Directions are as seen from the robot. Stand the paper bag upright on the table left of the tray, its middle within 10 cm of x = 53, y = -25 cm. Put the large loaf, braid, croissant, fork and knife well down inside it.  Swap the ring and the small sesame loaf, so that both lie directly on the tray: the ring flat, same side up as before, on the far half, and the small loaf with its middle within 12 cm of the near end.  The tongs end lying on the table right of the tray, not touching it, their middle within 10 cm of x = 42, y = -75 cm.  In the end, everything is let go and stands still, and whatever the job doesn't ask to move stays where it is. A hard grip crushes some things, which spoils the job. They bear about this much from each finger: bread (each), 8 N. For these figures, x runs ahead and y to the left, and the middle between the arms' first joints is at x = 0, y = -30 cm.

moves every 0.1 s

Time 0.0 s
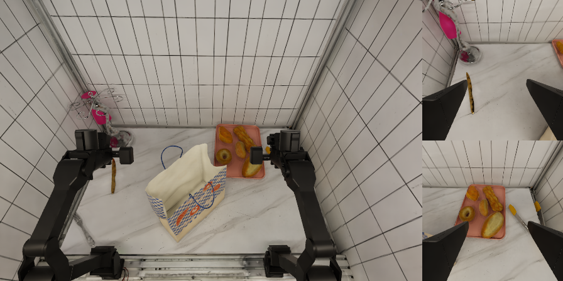C550 R562655369497564577600502503087 L412656369497565576600502502087

L497508503500499500493
L493517506499498500494
L488529509499497500487
L485537510499496500488
L481549509499495500476
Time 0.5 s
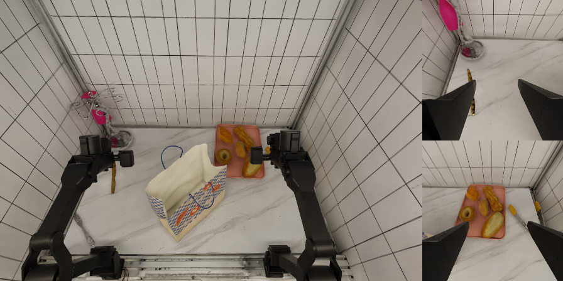C550 R562655369497564577600502503086 L407669372494566575600501507059

L478556508499494499486
L476562503499494499483
L475563498500493500500
L476558492502493500494
L477555488503494500500
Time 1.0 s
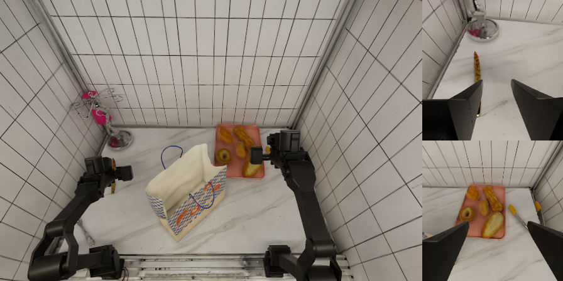C550 R562655369497564577600502503086 L395699370486566574598500519041

L480547485504494500500
L482541483505494501500
L486530483505495501500
L489524483505496501500
L492517488504497501500
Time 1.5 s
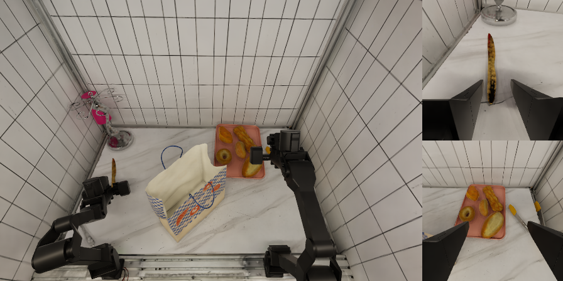C550 R562655369497564577600502503086 L387716362478559577596500528040

L494513490502498501500
L497506496
L499502499
hold
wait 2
L499501501
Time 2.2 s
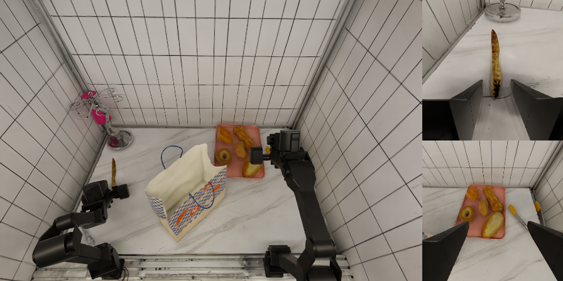C550 R562655369497564577600502503086 L386719360477558578596500529040

L499503502
L499504502
L499503502
L499503502500499500500
L499503502
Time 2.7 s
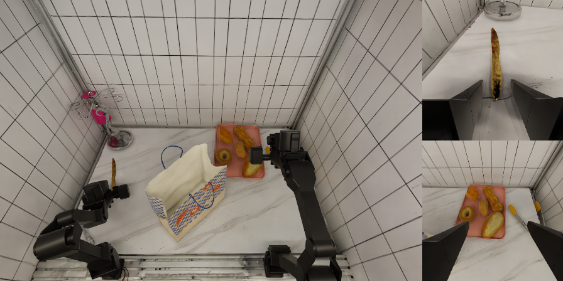C550 R562655369497564577600502503086 L386720361477558578596500529040

L499503503
L499503502
L499503502
L499503502501499499500
L499504502
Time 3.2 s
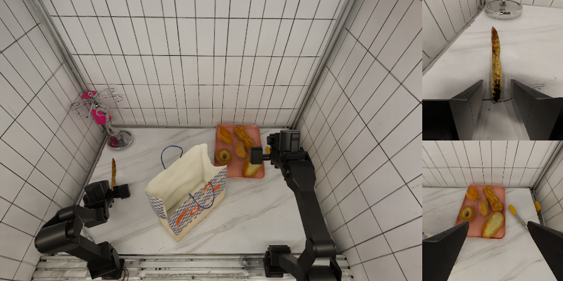C550 R562655369497564577600502503086 L385722362476558578596499529040

L499503502
L499503502
L498503503
L498503503
L499503503
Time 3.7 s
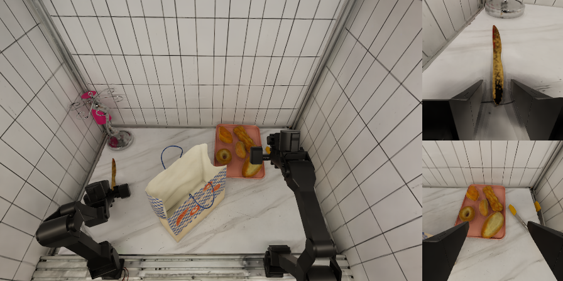C550 R562655369497564577600502503086 L385724363476558578595499530040

L499503503
L499503503
L499503503
L500500500
L500500500
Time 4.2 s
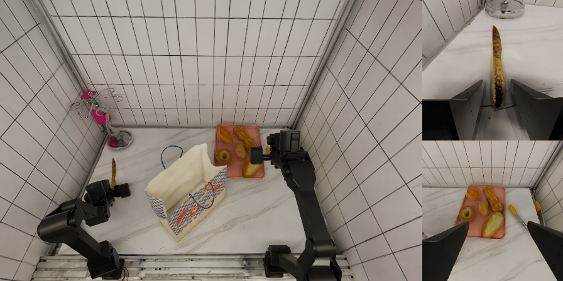C550 R562655369497564577600502503086 L384724365476558578595499530040

hold
hold
hold
hold
L500500500500500500460
L500500500500500500460
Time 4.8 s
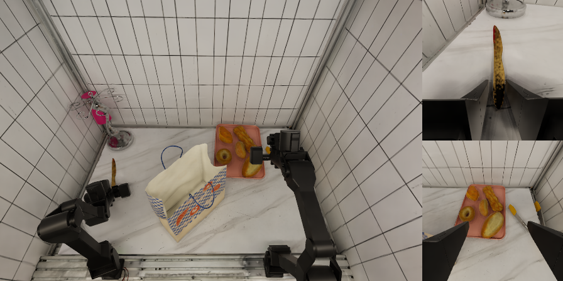C550 R562655369497564577600502503086 L384724365475558578595499530019

L500501500500500500475
L501500500500500500486
L501500500500500500486
L500501499500500500486
hold
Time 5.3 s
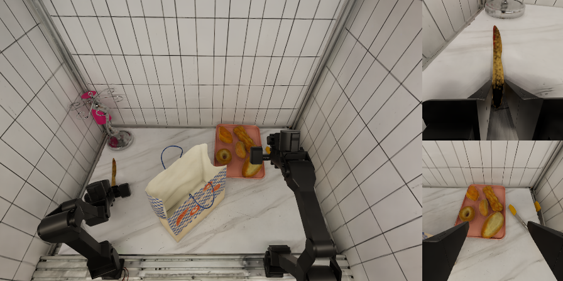C550 R562655369497564577600502503086 L384724365476557578595499530014

hold
hold
hold
L500495500
L500490499
L505482506500503499490
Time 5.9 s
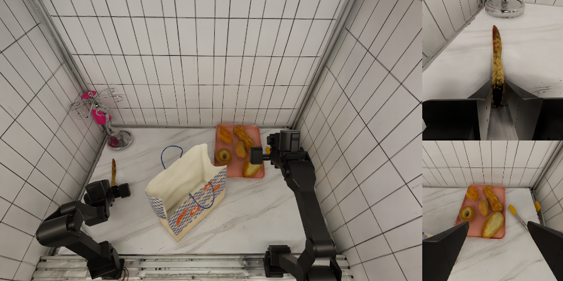C550 R562655369497564577600502503086 L385723364476559577595499530014

L510477512501505498490
L526471523503512495490
L539469529504517491490
L547461529505518488490
L549456525504517487490
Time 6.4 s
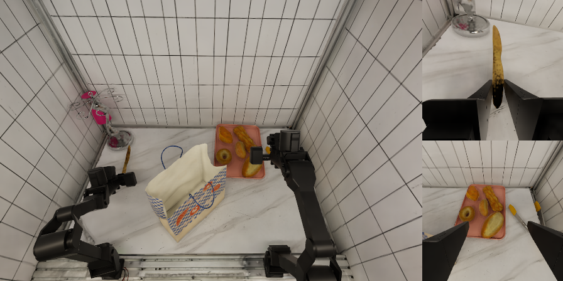C550 R562655369497564577600502503086 L399710374499557582599487510014

L547451518504515487490
L546448514504513487490
L544445509505512488490
L542444505505511489490
L540442500504509489490
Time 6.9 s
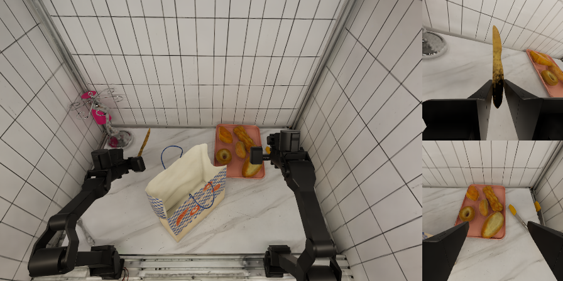C550 R562655369497564577600502503086 L424683381531548582592464486014

L539440496504508489490
L537440491504508490490
L535441489504508491490
L533441484504507491490
L532440481504506491490
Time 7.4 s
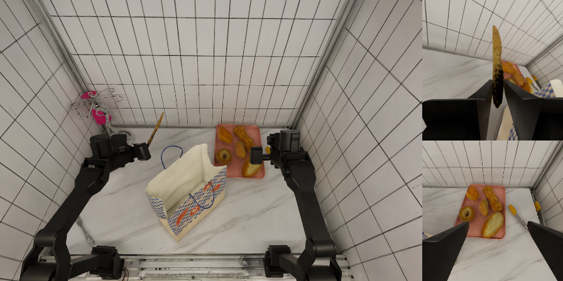C550 R562655369497564577600502503086 L442654376549537579583451472014

L531441477503505491490
L530442474502505491490
L530446469500505491490
L530448464499506490490
L533457458493507489490
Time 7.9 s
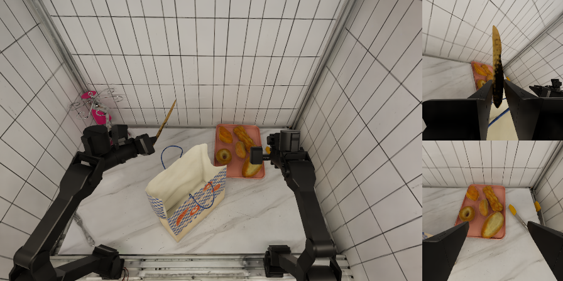C550 R562655369497564577600502503086 L459628361561529574571438466014

L535464455488507489490
L537483451479507491490
L537498450472506493490
L531512457471504498490
L525518463473502501490
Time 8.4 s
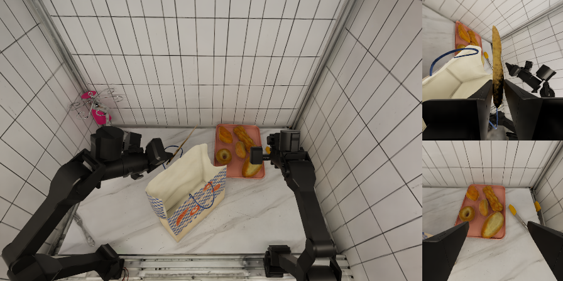C550 R562655369497564577600502503086 L476625338570549552562422490014

L517517472479500503490
L512513476484500503490
L505505488492500501490
L501501497
hold
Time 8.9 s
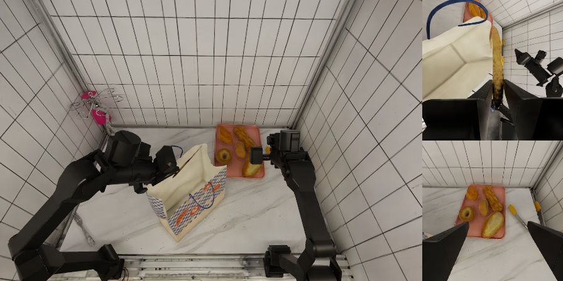C550 R562655369497564577600502503086 L480630330568560542565424505014

hold
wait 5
L503501501497498499490
L504503503494495499490
L507506504489493498490
L509508505487492497490
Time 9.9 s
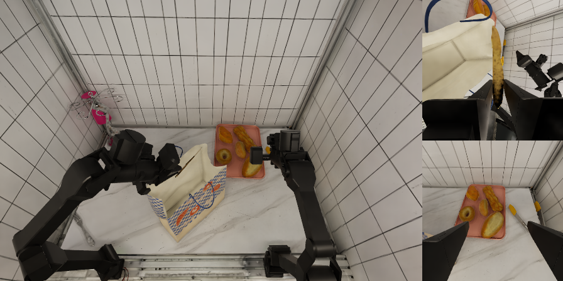C550 R562655369497564577600502503086 L482631331566563541562423516014

L510510506486491497490
L511512506486490498490
L512515508487490499490
L511518510487490501490
L512526513488492504490
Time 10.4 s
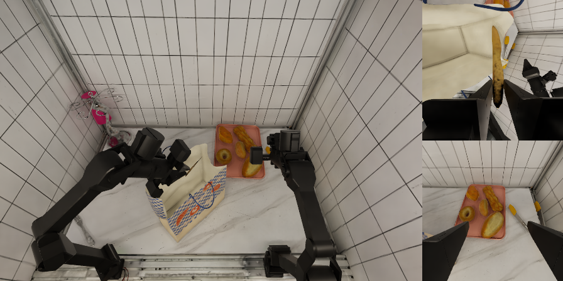C550 R562655369497564577600502503086 L488639335561571536556430543014

L513530514490493506490
L514534513491496507490
L515534511493498507490
L515534509494500506490
L515534507494500505490
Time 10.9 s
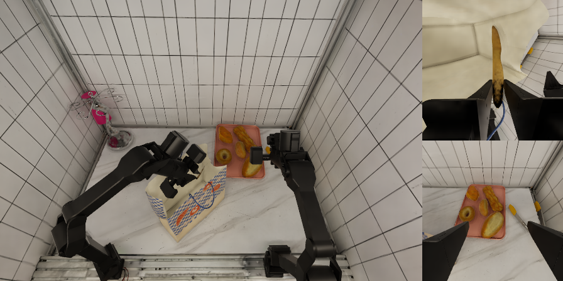C550 R562655369497564577600502503086 L495656341551581529562443554014

L511535505495500505490
L507536503496501505490
L504537502498501503490
L502536502499499502490
L502533502499497500490
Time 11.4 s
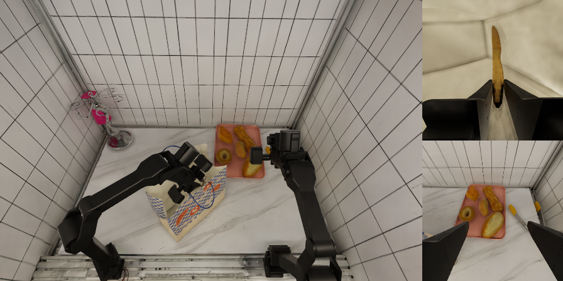C550 R562655369497564577600502503086 L497674342546585525565449557014

L503529502500496499490
L502524502500495498490
L502521501501496497490
L500517500502496496490
L499516499503496496490
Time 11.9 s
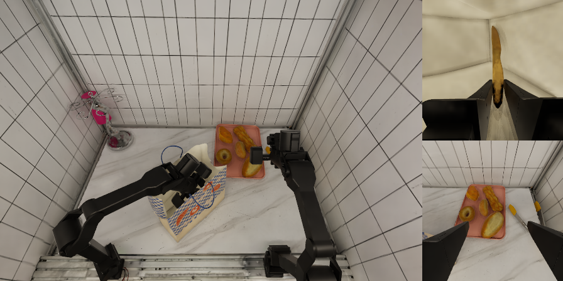C550 R562655369497564577600502503086 L498685342548583530558445560014

L498511498503497496490
L498507498502499497490
L499502499
hold
hold
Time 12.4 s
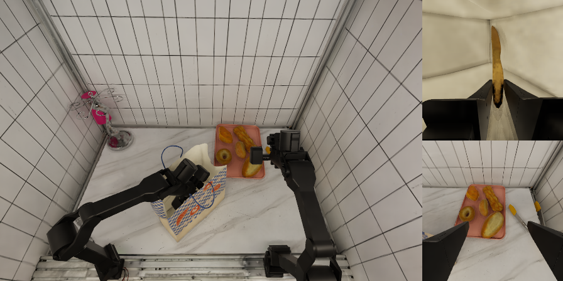C550 R562655369497564577600502503086 L497687342550580533555441560014

hold
L500500500500499500516
L500500500500499500516
L499500500500500500515
hold
hold
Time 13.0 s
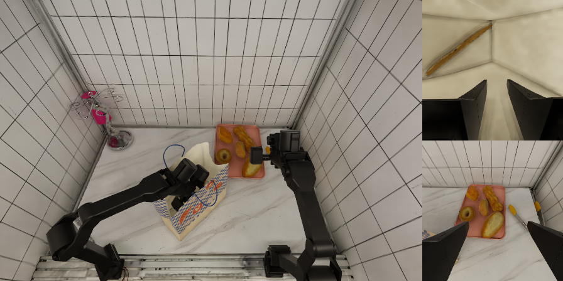C550 R562655369497564577600502503086 L497686342550580533554441560029

hold
L501491502502500499500
L501482504503499498500
L502470506504499497500
L501463507505498497500
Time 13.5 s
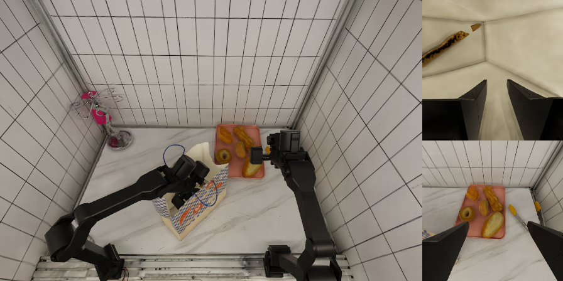C550 R562655369497564577600502503086 L498680343552578536553438558029

L500459506506498496500
L499458505505498495500
L497458502504498495500
L495458501504498496500
L491458496503499496500
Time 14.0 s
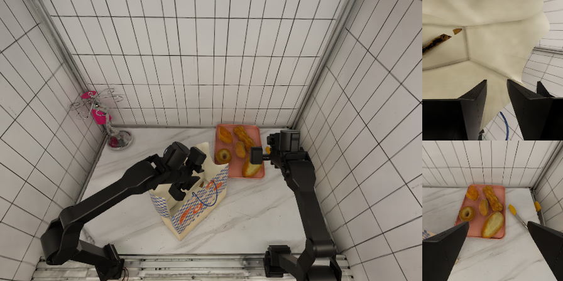C550 R562655369497564577600502503086 L497658345556570544546429554029

L488458493503500497500
L482466494504499498500
L476473497505498498500
L463480500506498500500
L453482500508499502500
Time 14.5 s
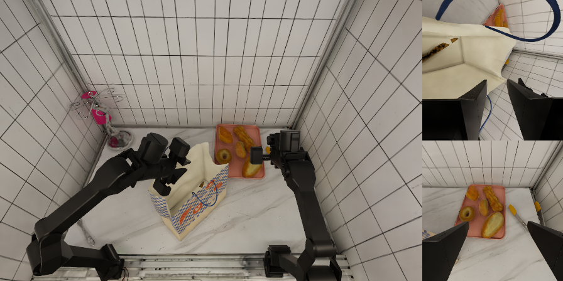C550 R562655369497564577600502503086 L484643344556564552542424549029

L442491500510499506506
L435499499511498510506
L436510499510497513506
L442516499508497514500
L447524498504498515500
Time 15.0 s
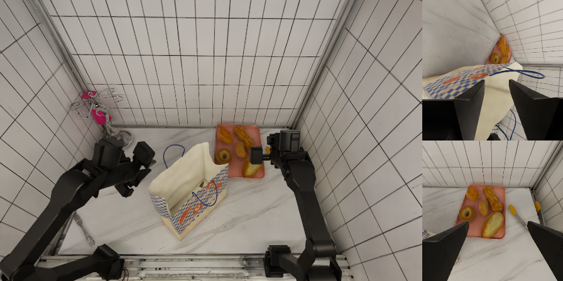C550 R562655369497564577600502503086 L456644344544564563553425539035

L450529497502497515500
L449537495500497517500
L448543493498497518500
L447547489496497518500
L449547486494497516500
